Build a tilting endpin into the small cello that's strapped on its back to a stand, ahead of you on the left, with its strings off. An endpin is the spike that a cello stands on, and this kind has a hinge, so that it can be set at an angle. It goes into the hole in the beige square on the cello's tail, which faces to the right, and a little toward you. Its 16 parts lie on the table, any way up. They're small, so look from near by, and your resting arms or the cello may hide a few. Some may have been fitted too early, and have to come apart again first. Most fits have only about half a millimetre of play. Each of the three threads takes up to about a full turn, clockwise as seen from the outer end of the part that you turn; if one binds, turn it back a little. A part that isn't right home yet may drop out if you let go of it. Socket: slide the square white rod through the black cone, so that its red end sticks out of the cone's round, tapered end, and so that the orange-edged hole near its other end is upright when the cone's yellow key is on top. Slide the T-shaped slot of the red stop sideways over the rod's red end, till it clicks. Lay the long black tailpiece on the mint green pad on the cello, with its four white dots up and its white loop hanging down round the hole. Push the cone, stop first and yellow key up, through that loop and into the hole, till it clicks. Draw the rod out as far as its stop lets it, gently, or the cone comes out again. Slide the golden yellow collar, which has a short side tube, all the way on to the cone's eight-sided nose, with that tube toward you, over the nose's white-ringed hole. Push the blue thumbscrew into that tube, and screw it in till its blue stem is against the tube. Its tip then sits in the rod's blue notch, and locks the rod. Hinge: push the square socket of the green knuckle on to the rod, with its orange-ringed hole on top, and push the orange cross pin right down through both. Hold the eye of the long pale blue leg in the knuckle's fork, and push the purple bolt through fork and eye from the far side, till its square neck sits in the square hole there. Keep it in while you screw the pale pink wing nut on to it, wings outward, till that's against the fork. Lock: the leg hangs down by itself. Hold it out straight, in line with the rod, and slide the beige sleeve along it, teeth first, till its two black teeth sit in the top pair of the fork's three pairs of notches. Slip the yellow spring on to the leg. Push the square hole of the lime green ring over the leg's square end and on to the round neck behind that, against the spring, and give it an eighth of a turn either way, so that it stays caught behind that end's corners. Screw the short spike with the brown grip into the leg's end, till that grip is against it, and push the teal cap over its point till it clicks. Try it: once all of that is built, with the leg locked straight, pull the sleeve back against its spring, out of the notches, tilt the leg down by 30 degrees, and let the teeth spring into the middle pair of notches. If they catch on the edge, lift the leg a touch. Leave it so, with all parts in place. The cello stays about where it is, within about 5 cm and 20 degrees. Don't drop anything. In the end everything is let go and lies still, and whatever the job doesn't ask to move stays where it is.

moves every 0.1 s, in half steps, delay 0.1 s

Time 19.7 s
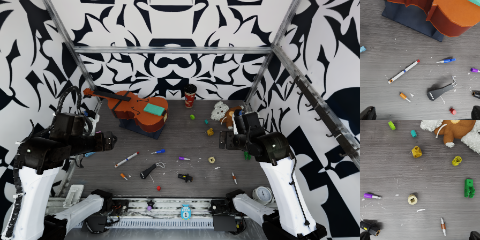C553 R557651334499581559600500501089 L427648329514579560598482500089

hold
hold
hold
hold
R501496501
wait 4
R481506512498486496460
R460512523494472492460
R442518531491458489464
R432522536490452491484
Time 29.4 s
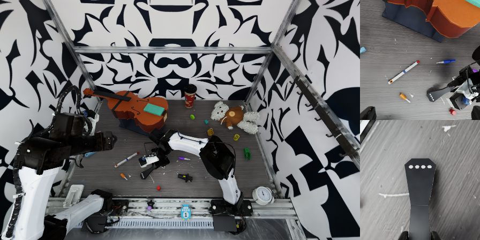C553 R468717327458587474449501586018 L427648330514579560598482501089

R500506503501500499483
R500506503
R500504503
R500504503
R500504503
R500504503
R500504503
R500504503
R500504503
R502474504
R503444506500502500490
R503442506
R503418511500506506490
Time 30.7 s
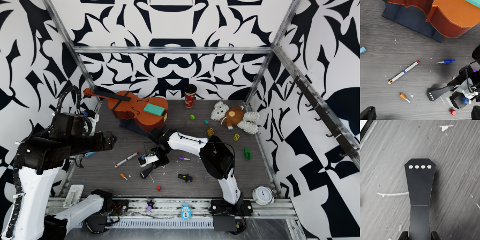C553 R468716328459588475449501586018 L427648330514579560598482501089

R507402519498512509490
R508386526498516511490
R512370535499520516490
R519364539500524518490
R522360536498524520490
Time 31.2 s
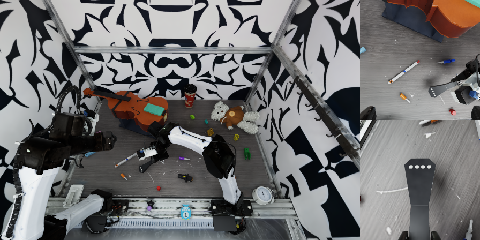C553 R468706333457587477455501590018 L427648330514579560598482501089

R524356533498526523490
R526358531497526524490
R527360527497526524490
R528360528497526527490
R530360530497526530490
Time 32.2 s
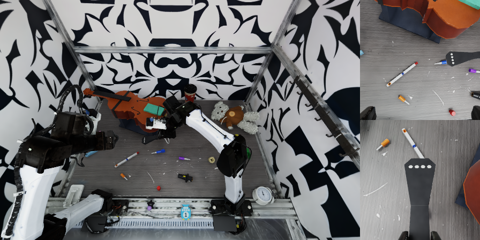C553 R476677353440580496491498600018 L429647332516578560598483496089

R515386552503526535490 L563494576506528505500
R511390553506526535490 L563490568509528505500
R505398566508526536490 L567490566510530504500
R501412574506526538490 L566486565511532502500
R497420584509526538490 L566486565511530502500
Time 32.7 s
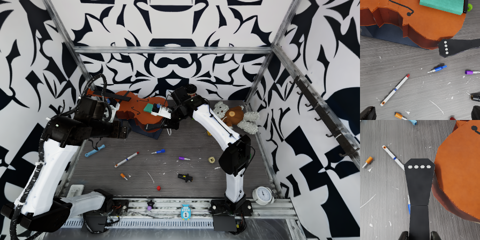C553 R479669363432573504509502600018 L440648346522579557597487480089

R497424613516530539490 L569490567510532504500
R499424642526534540490 L573492566510534504500
R499424639536532535490 L553492548509526502500
R497424638545530527490 L534494525506518500500
R496422636554528524490 L519494506504510498500
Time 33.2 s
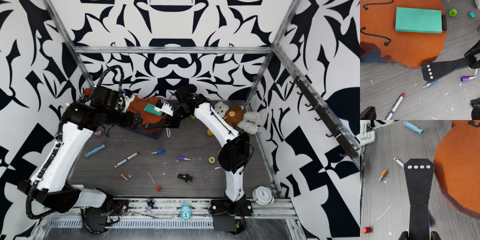C553 R479669363426567495514523596018 L450648358529578556593491464089

R496422636558528523490 L514492502504508498500
R501424630556526521490 L513492501504506498500
R506438589534522520490 L528492517504512501500
R498454562519514520490 L547492540504520501500
R493476553512510519490 L558496558506526503500
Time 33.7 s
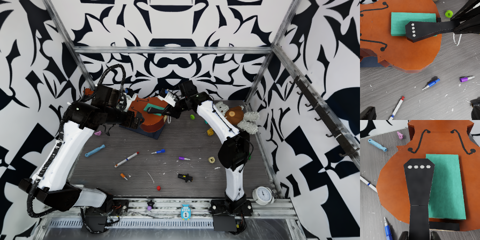C553 R481665383423560522529503596018 L453646359532576556591492460089

R491496543504508517490 L558506561504526504500
R493504529501504511490 L543510539502520504500
R492512512498500509490 L538502529503518503500
R491516498497498506490 L534498525504516501500
R490518491499496504490 L533502527503516503500
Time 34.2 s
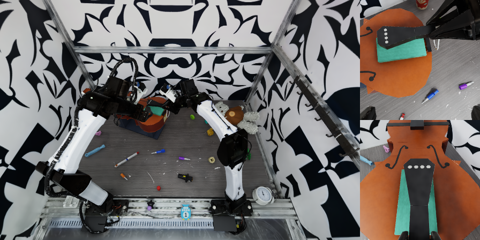C553 R479664392421554529535501594018 L461646369537576554586495449089

R490516491499494504490 L531510525500514503500
R491508489499494504490 L527512521500512503500
R491502489500494506490 L523510516499510501500
R489508488499494504490 L521508513500510500500
R491510486497494503490 L521506516500508500500
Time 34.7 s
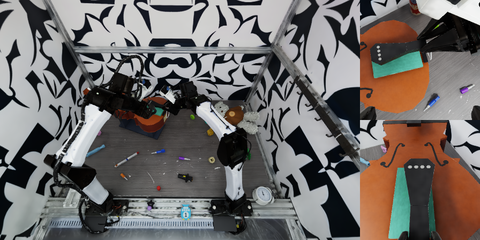C553 R479667393421553530536501593018 L465646373540575553582497443089

R491508486497494503490 L519510515499508501500
R491508486497494503490 L519510515499508501500
R492510485497494503490 L515512508499506501500
R492508485497494503490 L511512502
R493506483499494501490 L510510501
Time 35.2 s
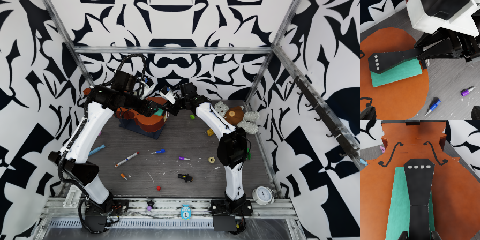C553 R479668393421553531537501593018 L467645375542574552580498440089

R493500483499492501490 L507510501
R493500483499492501490 L507510501
R493498483499492501490 L507510501
R493498483499494501490 L506510503
R493498483499494501490 L503510503
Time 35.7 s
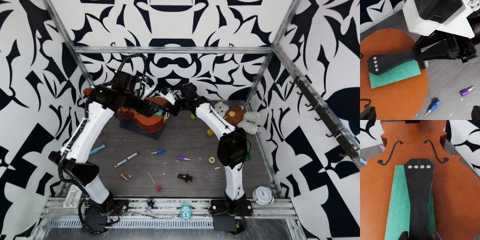C553 R479669393421553530537502593018 L468646375542574552579498439089

R494494486 L501506501
R497488492
R500488494
R503488497
R501488499
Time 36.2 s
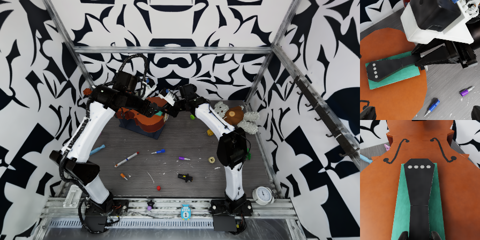C553 R477670392420553527534503594018 L469646376542575551579497439089

R503490500
R503490500
R503490500
R501490499
R503490500
R503488500
R501490501
R501492501
R500496503
R500496503
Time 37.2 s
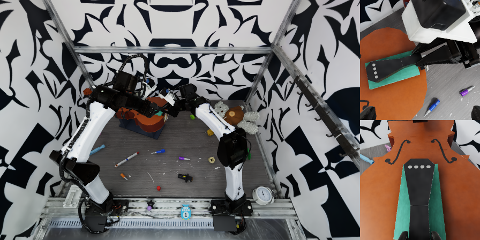C553 R478669391420553527534503594018 L469646376542575551579497439089

R500496503
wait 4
R499504501503502500490
R497504500
R496508502
R496512502
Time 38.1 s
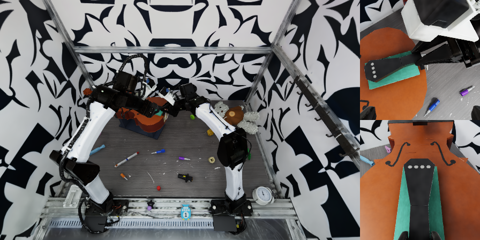C553 R478668391419552528534502594018 L469646376542575551579497439089

R493518502
R493522502
R493524502
R493524502
R494526503
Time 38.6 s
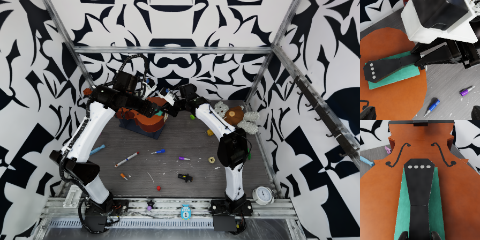C553 R477669391419551528534502594018 L469646376542575551579497439089

R494524503
R494522503
R494520503
R494518503
R496518502
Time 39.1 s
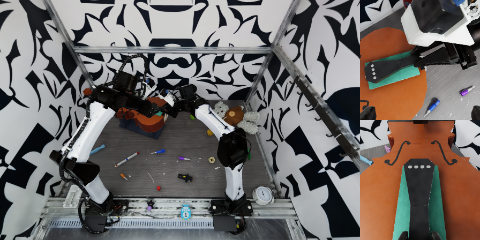C553 R477670391419551528534501594018 L469646376542575551579497439089

R496518502
R496518502
R497514503
R499508504
R500506503
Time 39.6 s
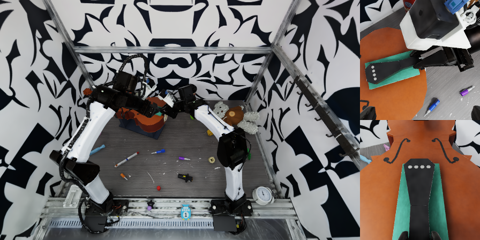C553 R476672391419552529534501594018 L469646376542575551579497439089

R500508503
R500508500
hold
R500504500
hold
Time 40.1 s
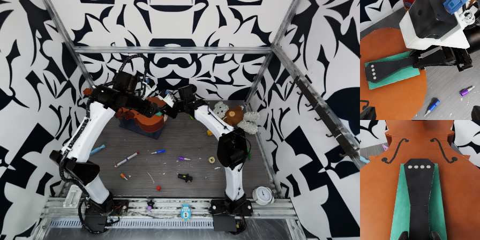C553 R476672392420552530535500594018 L469647376542575551579497439089

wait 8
R500502500500500500518 L476510481496500507460
R500504500500500500518 L454518461494500513460
R500504500500500500515 L435522444491500516460
L442498448499502513476
L438494452502502513486
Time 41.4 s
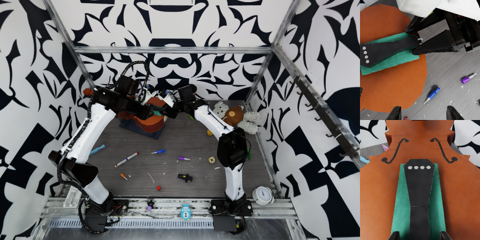C553 R476672392420552530535500594034 L465654371538581544579497438034

L440510454499504516500
L432536450494506522500
L446526462495506517500
R514490496 L449528464495506517500
R528482493 L450532466495508517500
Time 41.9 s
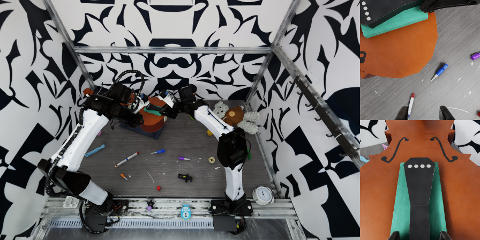C553 R476673392420552529535501594034 L455660363530587539577502437027

R540474488 L443548459493508520500
R536472487 L453530468497506516500
R546462488501502501500 L455530470497508516500
R550458486501502501500 L455534470497508516500
R559456486500502500500 L447548463492510517500
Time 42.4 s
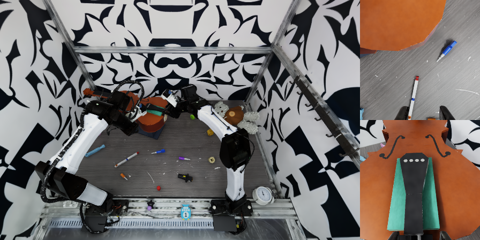C553 R481671391420552531537501593034 L447671356521593529574504433027

R547462486 L456532474495508514500
R552464496501504499500 L459532477496510513500
R555466504500508500500 L459536474495510514500
R566464511500510500500 L453552463491512516500
R556464510503510500500 L462532474495508512500
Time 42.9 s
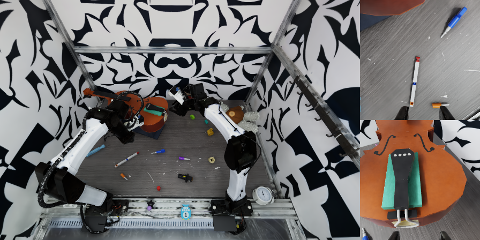C553 R491667393422552535542501591034 L440684350513598518570504429027

R535466500 L463534478495510512500
R514468491 L464538481493512510500
R504472487 L458556472488512513500
R504476487 L465540479493510510500
R504474487 L474544498495510509500
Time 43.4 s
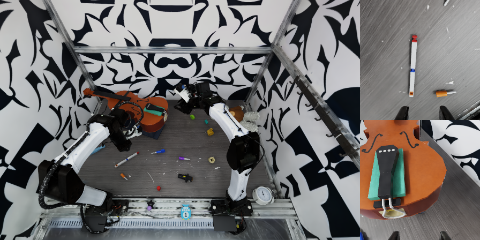C553 R497665396424552539547502589034 L433695344505600507566502425027

R504474487 L481552518493510507500
R504476490 L482562526490510508500
R501480496 L484568523492508506500
R500488500 L488558519496506504500
R499496501 L491544516
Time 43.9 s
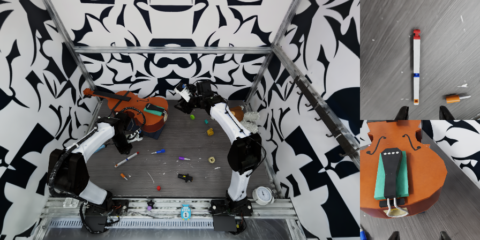C553 R497662394424552539546500589034 L430708345500600499562499421027

L492526515
L492522512
L492520506
L490522502
L492522500
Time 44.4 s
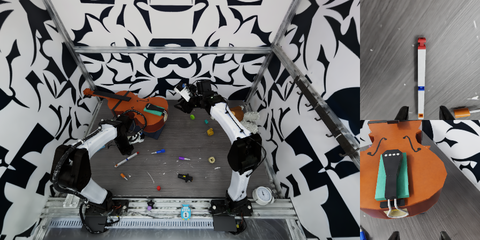C553 R497662394424551539546500589034 L430714347500600500561500421027

L493520502
L493518502
L493518499
L493514499
L493508499
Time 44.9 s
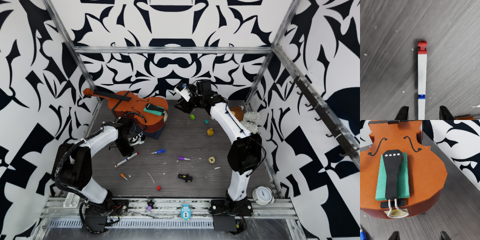C553 R497662394424551539546500589034 L430718347500600500561500421027

L493504499
L491502498
L491502495
L491500495
L491500495
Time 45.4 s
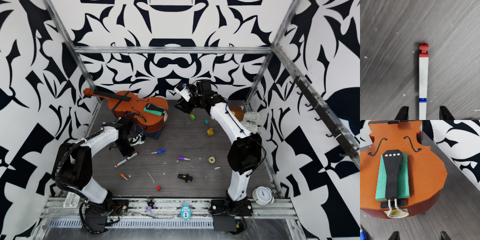C553 R497662394424551539546500589034 L430719348500600501561501421027

L493500496
L496500496
L497500497
hold
hold
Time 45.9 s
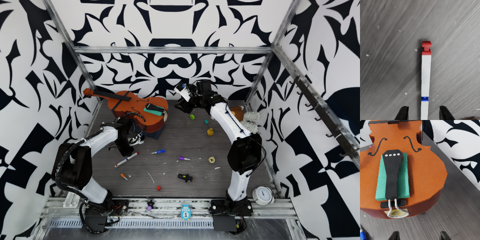C553 R497662394424551539546500589034 L429719348500600501561501421027

hold
hold
hold
hold
hold
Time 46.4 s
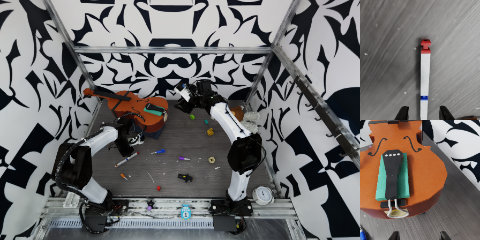C553 R497662394424551539546500589034 L429719347500600500561500420027

hold
L503516500
L504532498499502501500
L504534498
L506534503
L508526510
L508524510507502498500
L508522510
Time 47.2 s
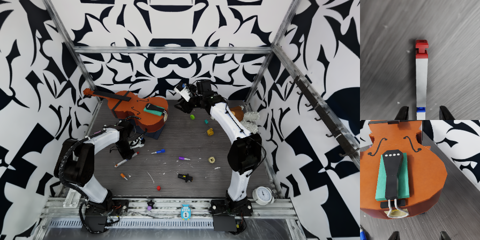C553 R497662394424551539546500589034 L429725346499600497561498420027

L508520510
L508520510
L506520508
L506520508
L506512508
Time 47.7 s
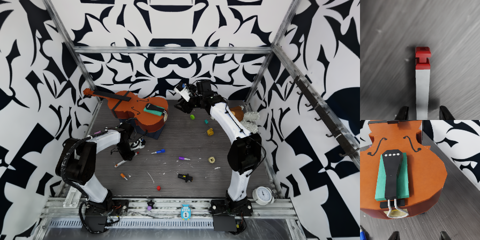C553 R497662394424551539546500589034 L429729346499600498561499420027

L506508508
L506502508
L506502505
L506502505
L507502504
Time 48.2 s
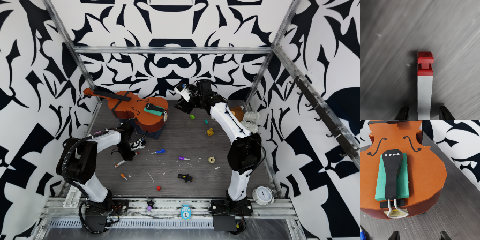C553 R497662394424551539546500589034 L429730346499600498561499420027

L504502504501502499474
L503502503500500500474
L503500500499500499491
L504500498499500499492
L504502498499500499492
L503502500499500499492
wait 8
R486514477483502501500 L501478499
R472528453469504502500 L500454500
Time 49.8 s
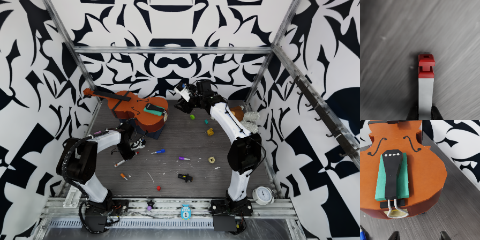C553 R497662394424551539546500589034 L429730347499600499560500420009

R472530450469504502500 L500450500
R468542434460508499500 L492444482503498500492
R475546426453512498500 L484444458504496498492
R487530440462512498500 L482452460504496498492
R489522431462514495500 L472464450503492500492
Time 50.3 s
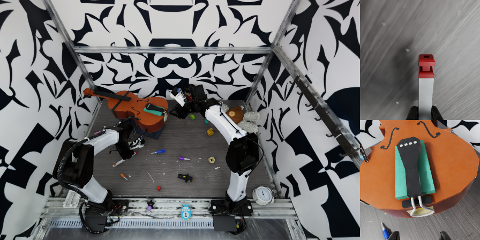C553 R490670386423557529546518587034 L428724344499600499561500420009

R491518427459518495500 L463476445500488500492
R495514434467516495500 L466482454500488500492
R495516434467516495500 L475480504501488499492
R499516435467516492500 L484482553503488500492
R501516436467516492500 L487484574503488500492
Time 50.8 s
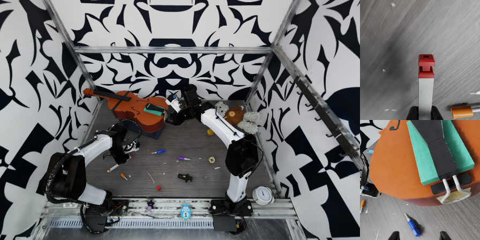C553 R486675376426564520552535578034 L424721338499600497565499424009

R496522424461518489500 L490484559506492500492
R495528412458522487500 L492484530506494500492
R501518431467518489500 L492484512504496498492
R505520429465520488500 L493484510
R508522426462522485500 L493484510
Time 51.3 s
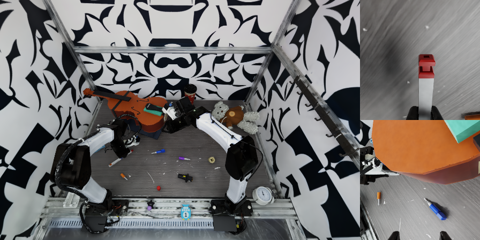C553 R482681364430571510559549564034 L423721345499600497567499425009

R507530412458526481500 L495484509
R503534401453526477500 L496486507
R508532402456528474500 L497490503
R512532406456530471500 L500494500
R516532407457532470500 L501494501
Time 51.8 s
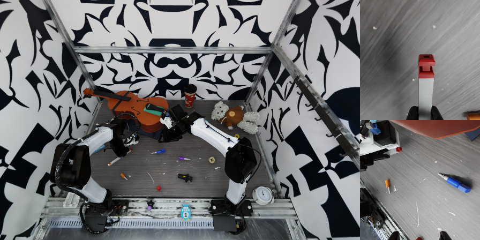C553 R479688349439579499571556543034 L422720346499600498568499427009

R518532408459534468500 L501494501
R519532410461534465500 L501494501
R520532413463536461500 L500494503
R518532417464536459500 L500496503
R519536420467536456500
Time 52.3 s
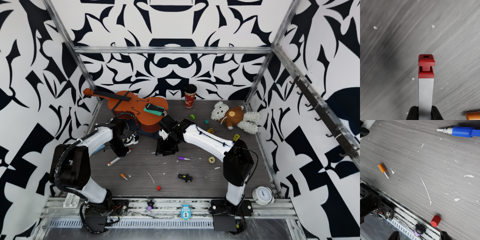C553 R477694333451586487585551517034 L423720346499600498568499427009

R516540426469536453500
R510542429472538450500
R511542431476538449500
R513540431479538449500
R519544431483538447500
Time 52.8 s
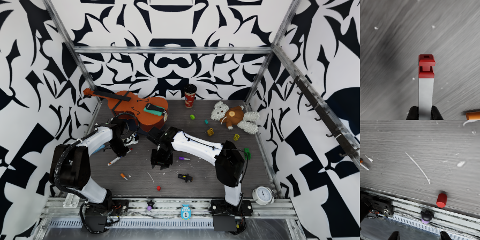C553 R474701318468592478595532494034 L422719346499600499568499426009

R524544435487536448500
R527540449492530455500
R529538465497524465500
R529534480500518473500
R529534486502514477500
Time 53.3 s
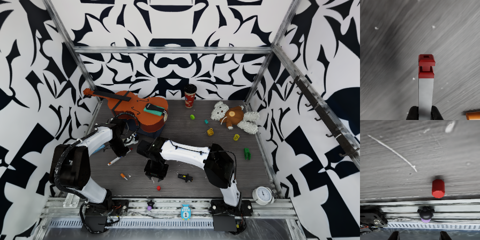C553 R472708308483595474597512477034 L422719346499600499568499426009

R529538486500508479500
R529538486500506479500
R528534487500504482500
R528530487502504483500
R528530487502502483500
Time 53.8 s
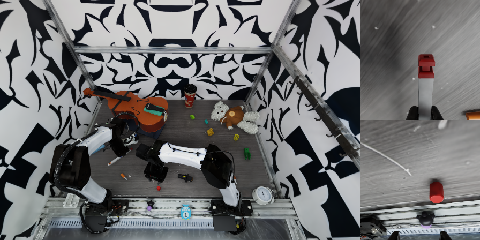C553 R472713306485595474596508473034 L422719346499600499568499426009

R528530487502502483500
R528526490502502483500
R531522493502502483500
R529516494503502484500
R529516494503500484500
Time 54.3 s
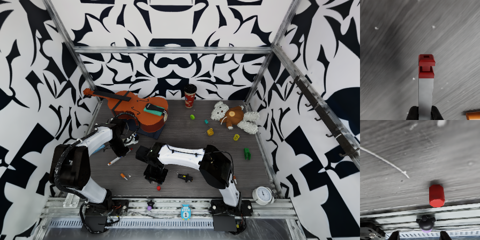C553 R472715305485595474596507471034 L422719346499600499568499426009

R531514493502500483500
R532514494502500483500
R531512493501500484500
R527510494501500487500
R517504496500500492500
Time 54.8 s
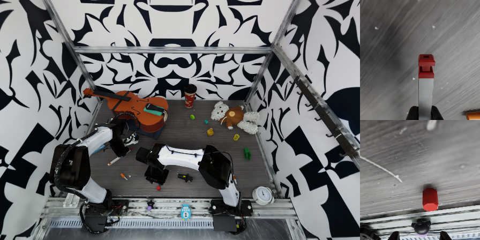C553 R474716305490596475596503471034 L422719346499600499568499426009

R507500498
R503500500
hold
R497498500
R496498502
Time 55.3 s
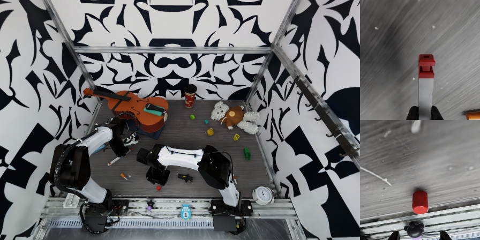C553 R476717304493597475596499471034 L422719346499600499568500426009

R496498502
R497498500
R497498500
R497498500
R497498500
R497498500
R497498500
R497498500
R497498500
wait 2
R497516497500494503500
R497528494500490503500
R498534493501490501500
R501538490500488500500
R500538492500488500500
R501534493500490500500
